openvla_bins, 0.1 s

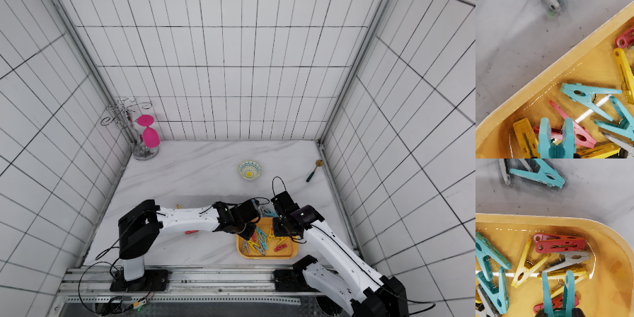R 178 276 794, -1 42 91, 100 -3 3, 17. L 44 294 832, 38 45 81, 78 33 -54, 17. Camera 887, 0 -64 -77

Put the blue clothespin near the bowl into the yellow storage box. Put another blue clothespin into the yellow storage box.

128 136 132 127 129 130 0 128 128 128 128 128 128 90
